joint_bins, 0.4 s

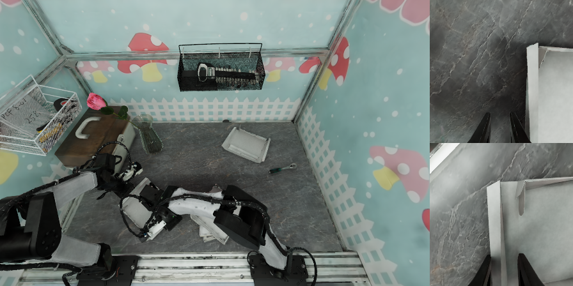R joints 68 121 87 -43 -8 -71, 152 121 31, -3 27 -96, 66 72 18, 28. L joints 5 89 46 -33 11 42, 294 300 27, 25 -18 -95, -59 -81 0, 18. Camera -53 -79 796, 62 0 -78, 0 -100 0

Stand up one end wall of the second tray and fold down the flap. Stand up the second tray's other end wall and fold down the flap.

128 129 129 126 128 128 58 128 128 128 128 128 128 49
